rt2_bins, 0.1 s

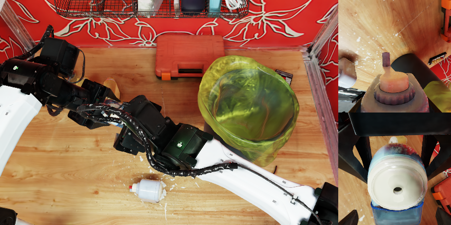R 301 100 245, 57 55 -61, 82 -41 39, 86. L 326 147 245, 15 -51 -84, 82 -42 40, 58. Camera 12 -24 838, 46 3 -89, 2 -100 -2

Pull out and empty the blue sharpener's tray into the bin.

0 128 129 128 128 128 128 18 128 128 128 128 128 128 208
